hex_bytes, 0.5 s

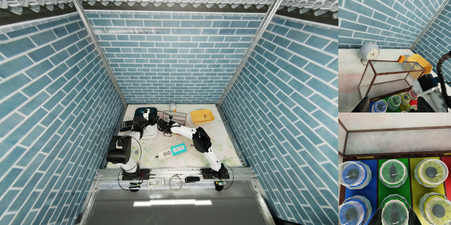R 14 832 488, 12 81 58, 98 0 -21, 30. L -110 697 522, 72 10 69, 64 -49 -60, 55. Camera 891, 1 77 63, 100 -1 0

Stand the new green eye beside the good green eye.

7F58078058248107EA873800800800800800800660
